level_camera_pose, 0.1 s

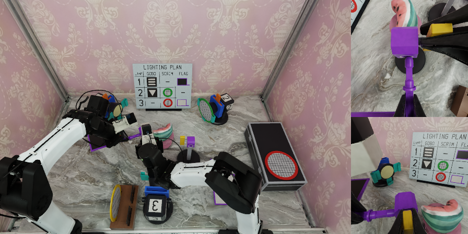R -114 704 482, -29 19 94, 96 3 29, 12. L -197 720 475, 48 84 26, 40 5 -91, 10. Camera 879, 1 77 63, 100 -1 0
R471676371471519594596503529012 L451680369548584526540505409010

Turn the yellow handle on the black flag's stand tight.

R472678370471521593596501529010 L452680370548583526541505409000
